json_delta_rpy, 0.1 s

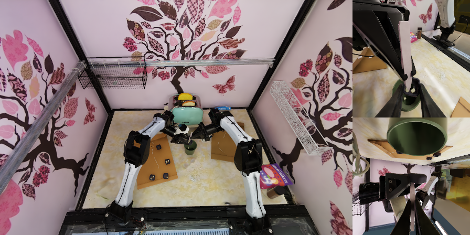R 397 -14 181, -28 89 -35, -94 -33 -8, 9. L 394 11 137, -28 -89 -36, -95 30 -1, 31. Camera -85 39 907, 65 5 -76, 8 -100 0

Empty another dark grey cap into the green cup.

{"right": {"position": {"x": -2.5, "y": -1.7, "z": 0.4}, "rotation": {"roll": -0.4, "pitch": 2.0, "yaw": -0.4}, "grip": 0.00}, "left": {"position": {"x": 0.6, "y": 0.8, "z": 0.2}, "grip": 0.22}}
